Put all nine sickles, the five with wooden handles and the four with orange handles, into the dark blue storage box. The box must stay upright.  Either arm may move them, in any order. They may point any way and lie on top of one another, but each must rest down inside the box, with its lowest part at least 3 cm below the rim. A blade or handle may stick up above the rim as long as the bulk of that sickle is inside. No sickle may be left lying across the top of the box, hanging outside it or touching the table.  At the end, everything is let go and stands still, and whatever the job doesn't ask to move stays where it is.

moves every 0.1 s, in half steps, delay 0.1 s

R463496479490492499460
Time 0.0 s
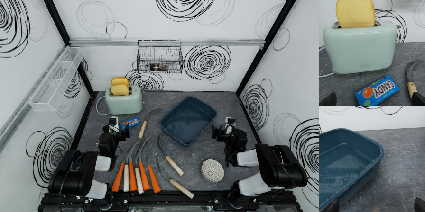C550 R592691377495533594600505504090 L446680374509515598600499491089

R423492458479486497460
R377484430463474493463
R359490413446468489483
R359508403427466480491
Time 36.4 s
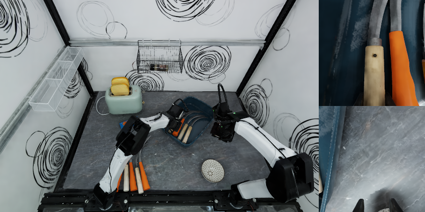C550 R580681354513596524588501452031 L527714393527585545583502445022

L498566474488502504500
L496568470486502504500
L496568470487502506500
L496568470487502506500
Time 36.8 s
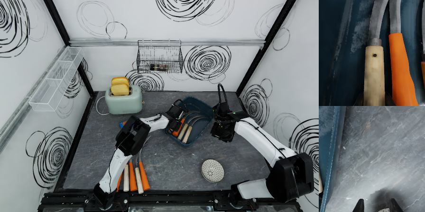C550 R580681354513596524588501452031 L528714393528584546583502445022

L494568469485502506500
L494568469485502506500
L501536478485502506514
L508506485485502506509
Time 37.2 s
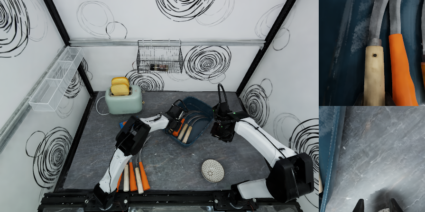C550 R580681354513596524588501452031 L528714394528584546584503445025

L508474485485502506505
L510444482486504502500
L503388475492496499500
L500338470495488495500
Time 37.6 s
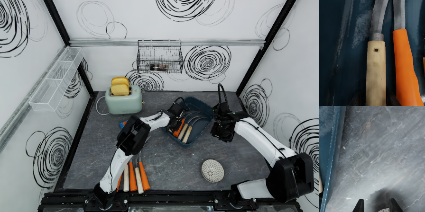C550 R580681354513596524588501452031 L526712392522589540584504445031

L476330431501476492500
L453334397505466489500
L426388363505454491500
L413442355503446494500
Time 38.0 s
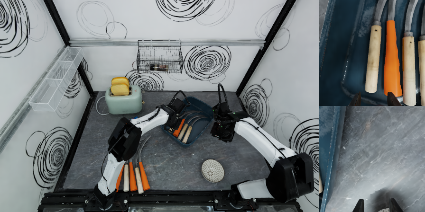C550 R580681354513596524588501452031 L521693380518590540589503454031

L409480355501440494500
L410488361503436494500
L410480365507432489500
L408474365509430489500
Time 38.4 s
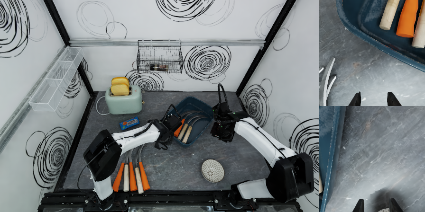C550 R580681354513596524588501452031 L504692350503591541598506480031

L406478364509430489500
L402484360507432491500
L398512363505436493500
L396538365503438494500
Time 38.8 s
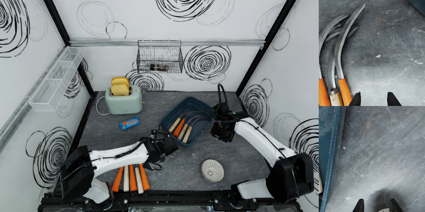C550 R580681354513596524588501452031 L492690329496590543600503504031

L421566412503448495500
L453582454503458495500
L482574490505468491500
L506566503507480489500
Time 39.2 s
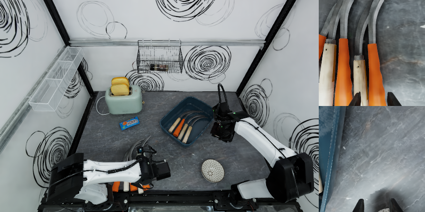C550 R580681354513596524588501452031 L478704313483590539596507526031

L517548508506490485500
L521536509506494487500
L519526507507496489500
L512528502503498492500
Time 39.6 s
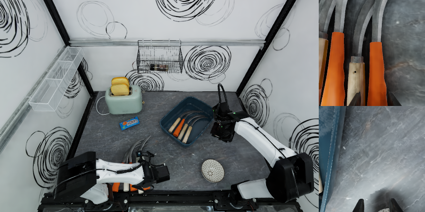C550 R580681354513596524588501452031 L480710314485590541595503530031

L506524499
L506518501
L506516499
L504516497
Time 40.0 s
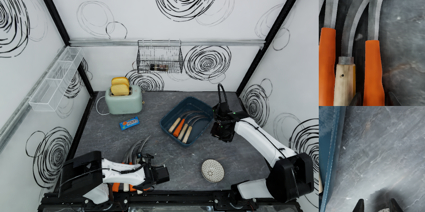C550 R580681354513596524588501452031 L480714314486590541595501530031

L499514496
L495516495
L495516493
L497516490
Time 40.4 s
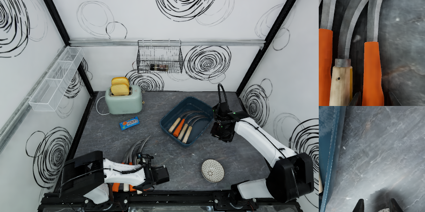C550 R580681354513596524588501452031 L480714315486589543595500530031

L496516488494498499500
L496516488494498499500
L496516488494498499500
L496516488494498499500
L496516488494498499500
L496516488494496499500
L499516490494496499491
L501516490492498499491
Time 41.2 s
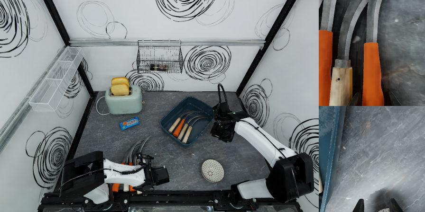C550 R580681354513596524588501452031 L480714315486588545596501530027

L505516491492498497473
L507516491492498497473
L507478491492498497474
L507442491492498497490
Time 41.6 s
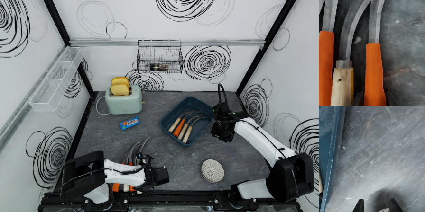C550 R580681354513596524588501452031 L480714315485588545596501530026

L507384495492500497490
L508334501495504497490
L518342542494516503490
L519374578494528513490
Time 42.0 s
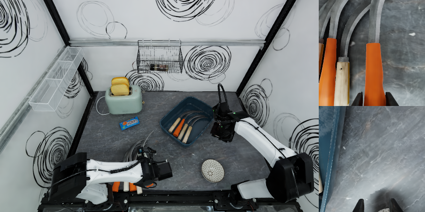C550 R580681354513596524588501452031 L486693318493589545596493529026

L532436617493542521490
L555476636493556521490
L579496646494568515490
L601492658499574506490
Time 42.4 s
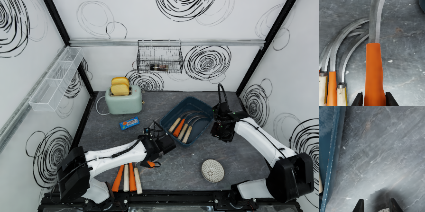C550 R580681354513596524588501452031 L489687336488590543598505517026

L614482666504576499490
L619478671508578497490
L617478673508578497490
L613480672508576497490
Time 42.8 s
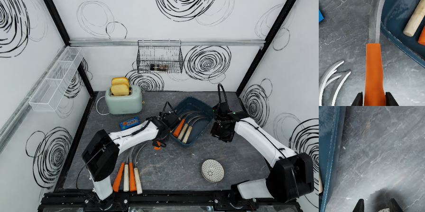C550 R580681354513596524588501452031 L503689365497590543598511482026

L613482670508572497490
L610484666510570497490
L592530637508564497490
L573576603504558499490
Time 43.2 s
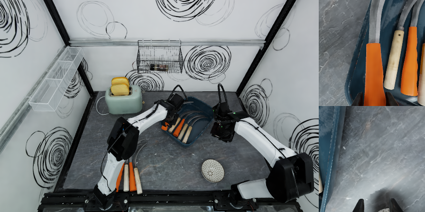C550 R580681354513596524588501452031 L519690394510589545588512455026

L546604554502542500490
L537604531503528495490
L538566513509518489490
L544534512512512484490
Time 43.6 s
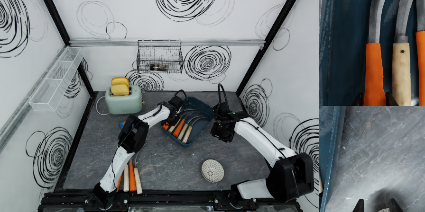C550 R580681354513596524588501452031 L521709398512591539580514442026

L542524508510508486490
L539522505507506489490
L535524501505506491490
L532526496503506492490
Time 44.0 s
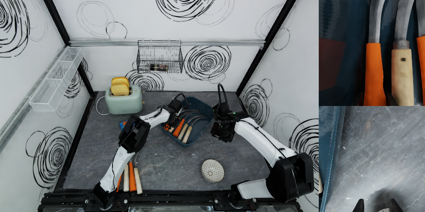C550 R580681354513596524588501452031 L522712399515590542580514442026

L525532490501506494490
L518542487501504494490
L511554480499504496490
L504566473495504497490
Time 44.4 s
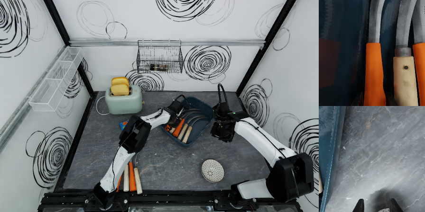C550 R580681354513596524588501452031 L524713400517587546580514442026

L502564471492504499490
L502564471488506502490
L502564471486506504490
L500564472486506504490
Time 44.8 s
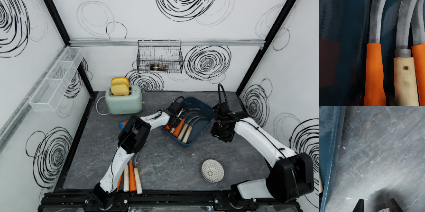C550 R580681354513596524588501452031 L524713400519585548580515442026

L500564472486504504490
L500564472486504504490
L502564471486504504490
L502564471486506504490
L507536479486506504514
L514506486486506504505
L512474486486506504500
L514446484488506502500
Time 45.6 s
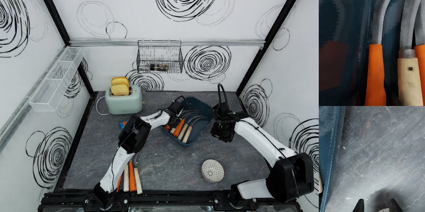C550 R580681354513596524588501452031 L524713400517587546580515442031

L507390477492498497500
L504344471497492492500
L480338430499480490500
L455342393502470488500
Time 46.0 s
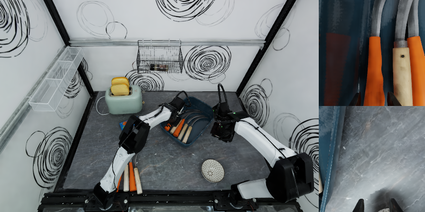C550 R580681354513596524588501452031 L523705396513591540581514443031

L432386362504460485500
L423432355504454485500
L422470359504448485500
L425478369508444483500
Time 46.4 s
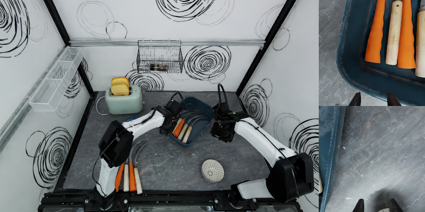C550 R580681354513596524588501452031 L510691372506592540589513456031

L428474373511440480500
L428468375513438478500
L426470373513438478500
L419478366509436481500
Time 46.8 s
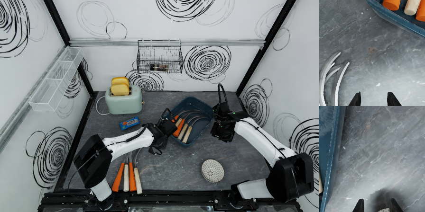C550 R580681354513596524588501452031 L495690345498591541598510483031

L412486361506438485500
L407490357506438487500
L404518362505442489500
L403542368505442491500
